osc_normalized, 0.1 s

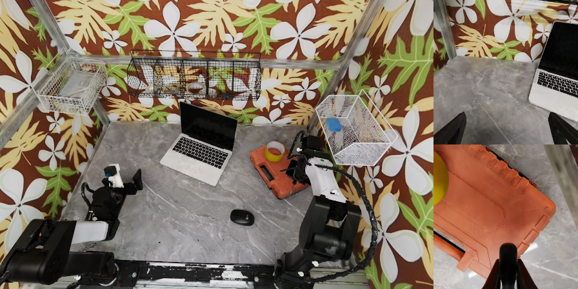R 352 -394 114, 27 -12 -95, -46 -89 -2, 17. L 345 298 130, 99 0 -16, 2 -99 11, 94. Camera -88 -75 888, 61 1 -79, 3 -100 0

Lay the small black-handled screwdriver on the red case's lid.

[0.044, 0.009, -0.009, 0.004, -0.005, 0.001, 0.75, 0.000, 0.000, 0.000, 0.000, 0.000, 0.000, -1.00]
